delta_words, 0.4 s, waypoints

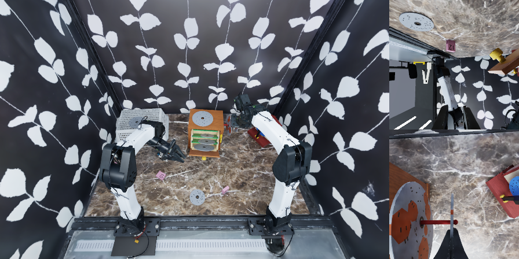R 251 657 591, 6 85 52, 100 -2 -8, 3. L -51 680 382, 82 50 -29, 33 0 94, 18. Camera 856, 1 77 64, 100 -1 0

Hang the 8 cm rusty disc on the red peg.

R left 3 down 1 ccw 1 tipleft 1 close 3 L right 0 tipaway 0 open 1
